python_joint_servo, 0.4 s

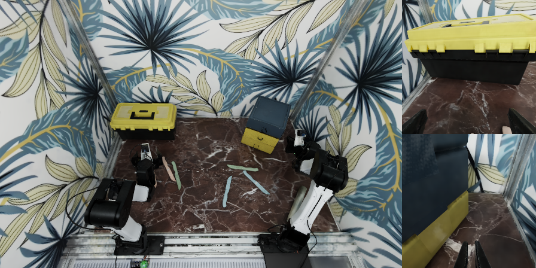R joints -27 127 59 53 -29 -7, 516 -471 71, 97 6 -24, 7 -100 0, 8. L joints -6 91 19 60 -20 2, 392 317 123, 95 23 -20, 21 -97 -11, 93. Camera -105 59 902, 62 -2 -78, -1 -100 1
right.servo_j([-0.468, 2.214, 1.028, 0.920, -0.499, -0.123])
right.gripper.move(0.008)
left.servo_j([-0.107, 1.589, 0.339, 1.051, -0.357, 0.040])
left.gripper.move(0.093)

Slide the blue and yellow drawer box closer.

right.servo_j([-0.458, 2.327, 1.194, 0.877, -0.566, -0.126])
right.gripper.move(0.002)
